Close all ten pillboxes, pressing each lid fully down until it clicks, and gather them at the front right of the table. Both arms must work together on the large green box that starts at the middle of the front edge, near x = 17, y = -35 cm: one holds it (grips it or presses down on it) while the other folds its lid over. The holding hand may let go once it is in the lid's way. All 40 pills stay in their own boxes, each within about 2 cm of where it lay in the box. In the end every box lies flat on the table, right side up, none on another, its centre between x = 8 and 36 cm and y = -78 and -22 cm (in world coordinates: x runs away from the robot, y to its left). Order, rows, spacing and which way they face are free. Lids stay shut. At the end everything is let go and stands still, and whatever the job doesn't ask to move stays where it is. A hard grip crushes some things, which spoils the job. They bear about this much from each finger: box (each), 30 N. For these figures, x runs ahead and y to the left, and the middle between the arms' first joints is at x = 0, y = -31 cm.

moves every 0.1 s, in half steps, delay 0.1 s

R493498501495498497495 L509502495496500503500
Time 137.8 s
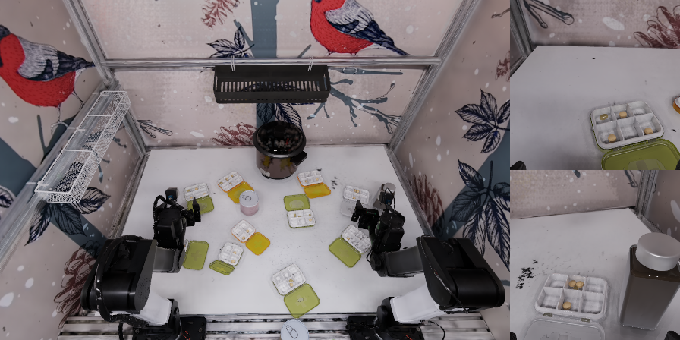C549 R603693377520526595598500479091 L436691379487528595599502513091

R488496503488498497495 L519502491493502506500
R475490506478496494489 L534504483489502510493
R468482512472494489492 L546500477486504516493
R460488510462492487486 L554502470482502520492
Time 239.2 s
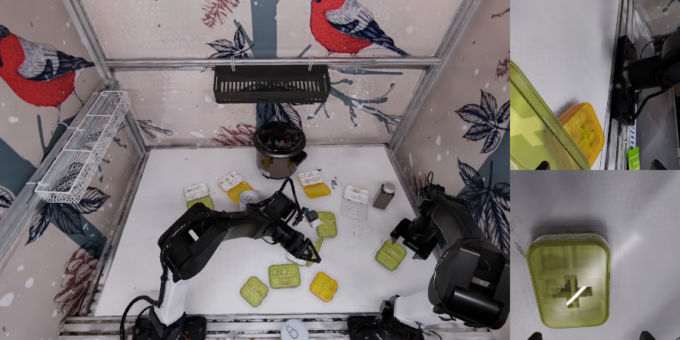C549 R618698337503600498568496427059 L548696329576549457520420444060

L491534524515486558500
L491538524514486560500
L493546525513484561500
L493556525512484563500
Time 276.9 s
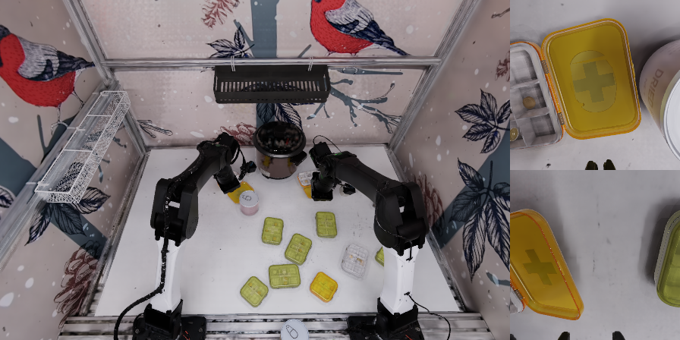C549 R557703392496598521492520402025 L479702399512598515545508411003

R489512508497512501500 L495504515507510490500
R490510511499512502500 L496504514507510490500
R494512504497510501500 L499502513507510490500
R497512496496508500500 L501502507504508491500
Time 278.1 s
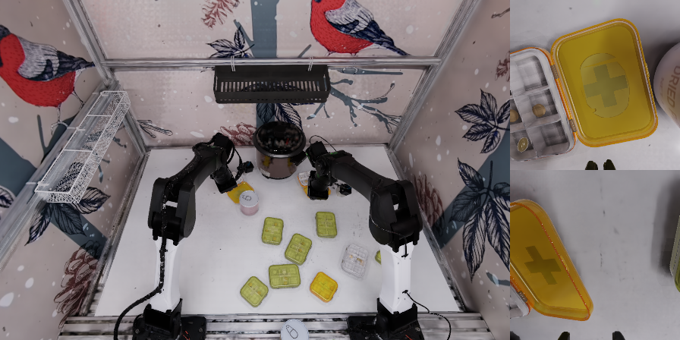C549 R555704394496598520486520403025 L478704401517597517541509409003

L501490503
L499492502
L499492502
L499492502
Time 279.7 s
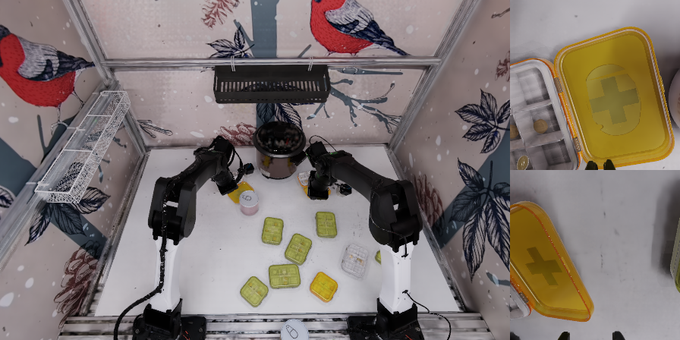C549 R556704394496598521486520403025 L479709404519596521541512409003

L494542495492496503500
L495538497492496503500
L495538496492496503500
L495538496492496503500
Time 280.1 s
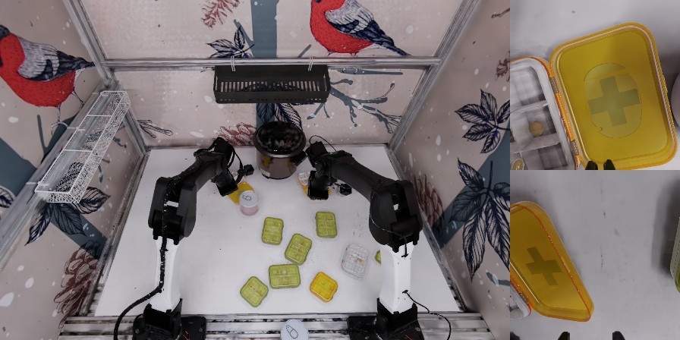C549 R556704394496598521486520403025 L478710403518596521541512409003

L497530496494496504500
L496516498
L497504501
hold
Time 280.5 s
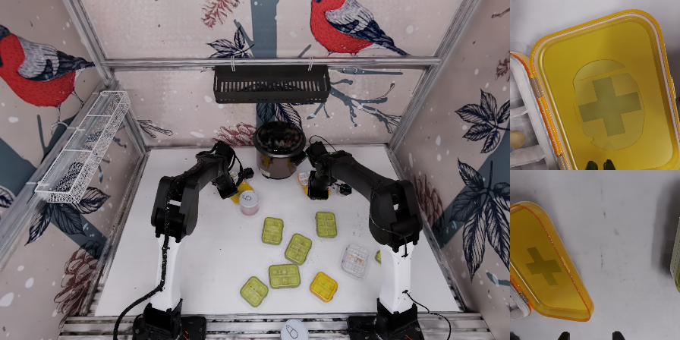C549 R556704394496598521486520403025 L478714403517597518542509410003

hold
hold
hold
hold
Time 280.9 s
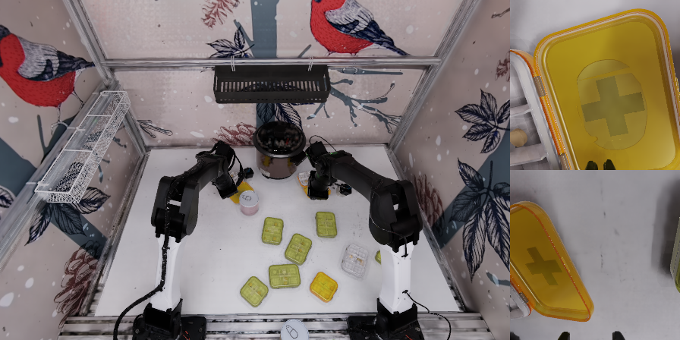C549 R556704394496598521486520403025 L478714403517597518542510410003

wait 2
L495502502
L486508502
L477506507501506498500
L470508512500510500500
L458508520498522499500
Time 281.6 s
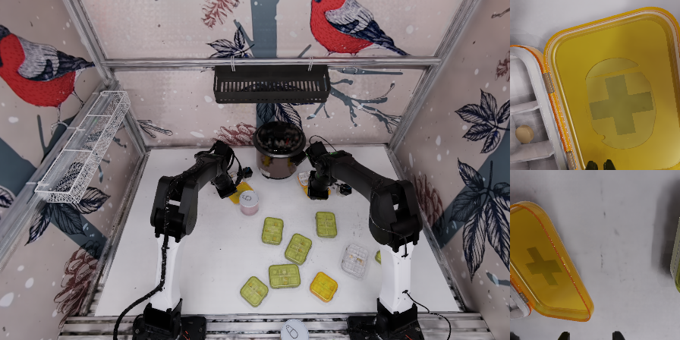C549 R556704394496598521486520403025 L475714404516597519543511410003

L455506525498532499500
L449502525499540497500
L445502514496544498500
L445502501495548497500
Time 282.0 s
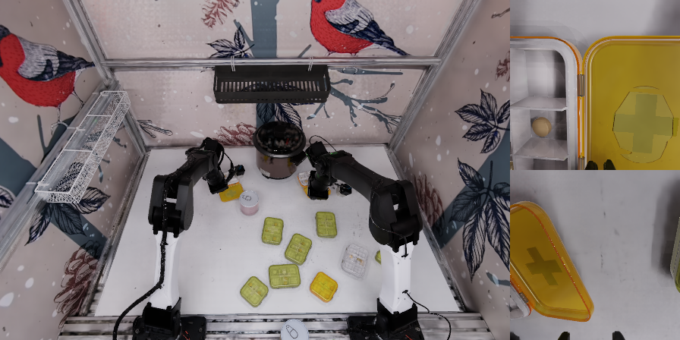C549 R556704394496598521486520403025 L466715410518597518531512406003

L446504492495550497500
L449504476493550497500
L452504466494550495500
L460502453494550495500
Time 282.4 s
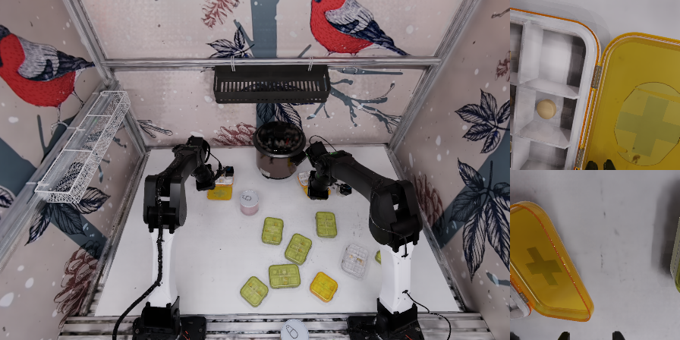C549 R556704394496598521486520403025 L456715411520597515512513402003

L468502441494550495500
L483502432493544497500
L490502427492540498500
L497494441492528498500
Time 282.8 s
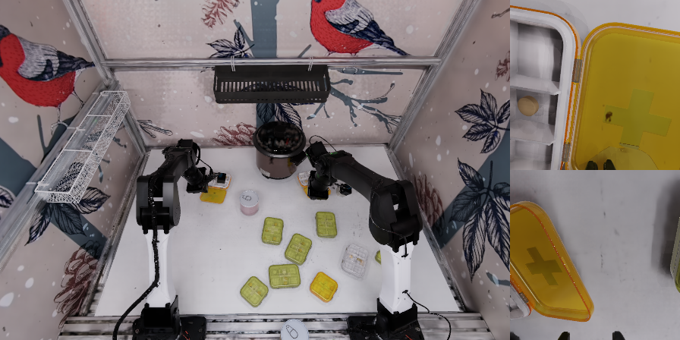C549 R556704394496598521486520403025 L452715406524596512493514401003

L501488456492518498500
L501460461497518507500
L502430457504522515500
L505424438510524522521
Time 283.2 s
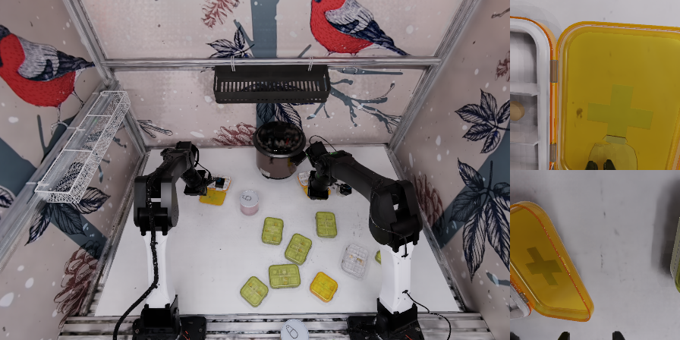C549 R556704394496598521486520403025 L451714402522597509485512402003

L508424435514524522521
L514438442518524519511
L511454459517520517500
L505468476515516511500
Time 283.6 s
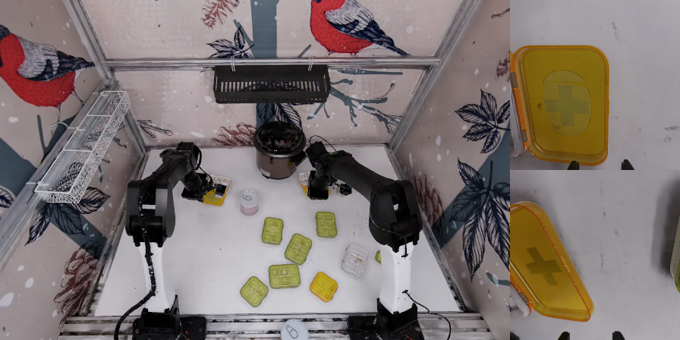C549 R556704394496598521486520403025 L452706392513599512475514404024

L503474479513514510500
L504476482515514511500
L508474479515514511500
L508472482515514509500
